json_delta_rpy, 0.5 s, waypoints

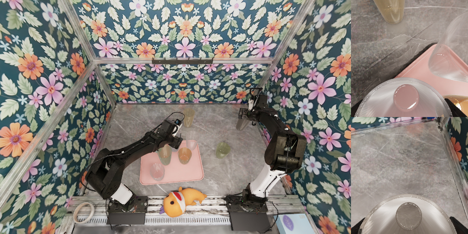R 480 -405 166, 60 -12 -79, -20 -98 0, 82. L 332 63 136, 51 -38 -77, -60 -80 0, 82. Camera -119 63 888, 63 0 -78, -1 -100 0

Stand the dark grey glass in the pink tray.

{"right": {"position": {"x": -1.5, "y": 0.7, "z": 12.9}, "rotation": {"roll": -0.2, "pitch": -1.8, "yaw": 0.4}, "grip": 0.83}, "left": {"position": {"x": 0.2, "y": 1.0, "z": 0.1}, "rotation": {"roll": 0.0, "pitch": 0.2, "yaw": 0.3}, "grip": 0.82}}
